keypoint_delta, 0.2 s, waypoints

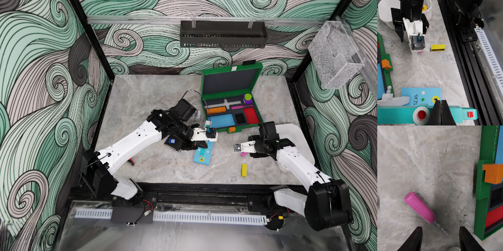R 288 888 403, -17 89 42, -7 -44 90, 46. L 55 729 331, 69 71 -14, -23 2 -97, 0. Camera 956, -1 86 51, 100 1 0

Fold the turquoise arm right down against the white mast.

R482483487544503491522516483 L497497495501499501501498501
